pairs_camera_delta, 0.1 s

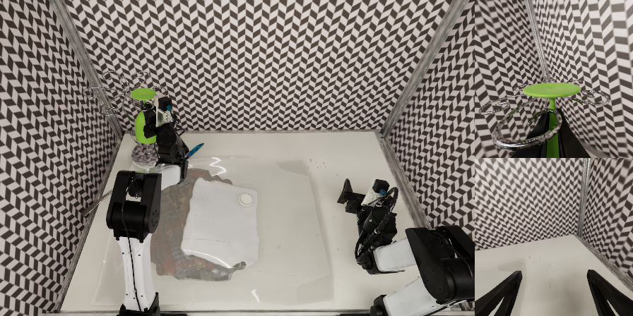R 393 87 865, 18 -73 66, 98 19 -7, 96. L -285 -162 870, -60 -77 20, 70 -39 60, 9. Camera 878, 0 -63 -78

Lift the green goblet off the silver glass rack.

L: position x=+10 y=-1 z=+15 rotation rx=-1.5 ry=-1.0 rz=-0.4 grip=-9
